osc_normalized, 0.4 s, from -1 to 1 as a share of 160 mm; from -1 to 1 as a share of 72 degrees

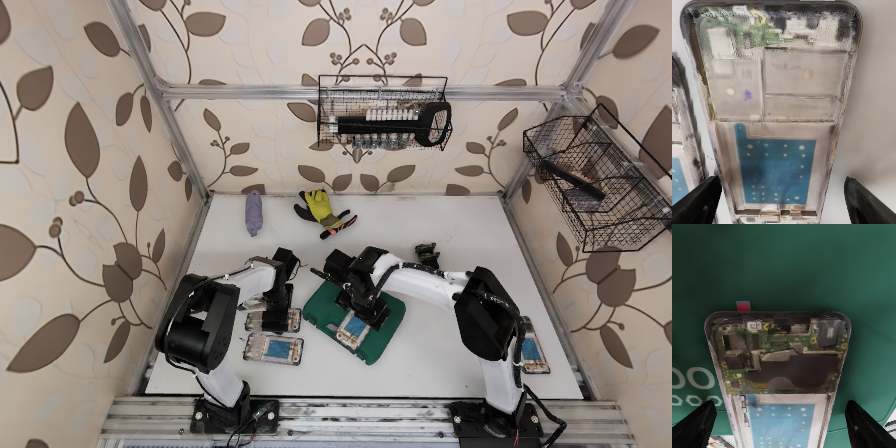R 228 4 69, -1 -1 -100, -58 -82 1, 91. L 251 228 15, 0 1 -100, 100 -2 0, 86. Camera -135 62 899, 63 1 -77, 1 -100 -1

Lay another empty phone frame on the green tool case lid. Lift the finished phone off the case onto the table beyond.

[-0.003, 0.003, 0.001, -0.002, -0.004, 0.000, -0.76, 0.000, 0.000, 0.000, 0.000, 0.000, 0.000, -0.66]
